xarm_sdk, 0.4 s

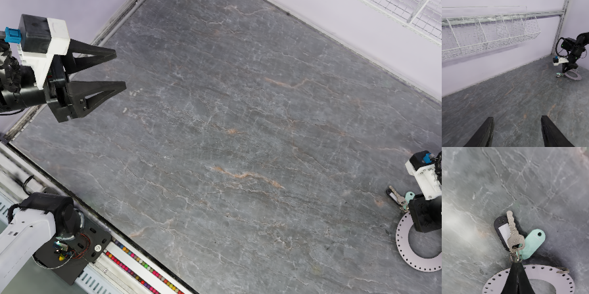R 470 -292 46, 10 13 -99, 77 -64 0, 2. L 269 277 336, 80 -56 -21, -57 -82 1, 50. Camera 169 7 769, 22 16 -96, 58 -81 0
right.set_servo_cartesian([469.7, -291.8, 46.4, -179.9, -9.5, 50.2])
right.set_gripper_position(16)
left.set_servo_cartesian([268.8, 277.2, 335.7, 178.1, -77.7, -33.0])
left.set_gripper_position(470)

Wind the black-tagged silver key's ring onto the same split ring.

right.set_servo_cartesian([471.6, -289.9, 35.1, -179.6, -9.6, 50.1])
right.set_gripper_position(0)
left.set_servo_cartesian([268.7, 277.1, 335.6, 177.6, -77.7, -32.6])
left.set_gripper_position(477)
